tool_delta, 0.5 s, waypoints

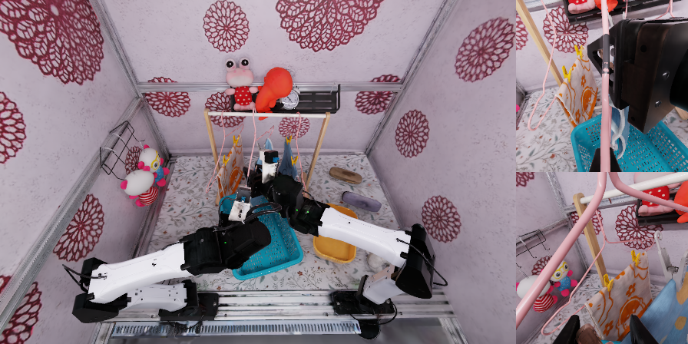R -22 520 450, -55 8 83, 82 25 51, 41. L -50 550 335, 6 31 95, 98 17 -12, 3. Camera 896, 0 76 64, 100 0 0

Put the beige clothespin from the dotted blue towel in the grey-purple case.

R504504487475501511493 L500500500500500500497
